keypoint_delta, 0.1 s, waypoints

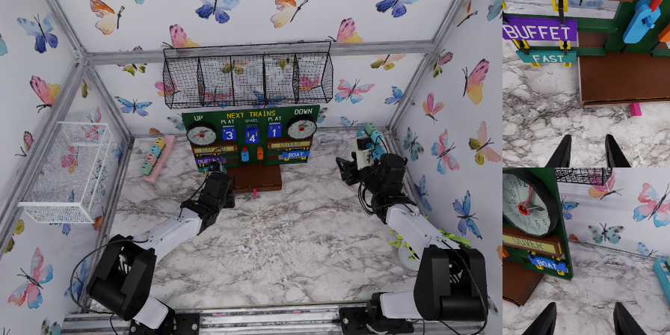R 289 732 536, -33 34 88, 94 2 34, 55. L -111 825 475, 10 69 72, 99 -13 -1, 30. Camera 945, -2 82 57, 100 2 0

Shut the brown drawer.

R498499500499502500509501501 L470487491498488512507487514
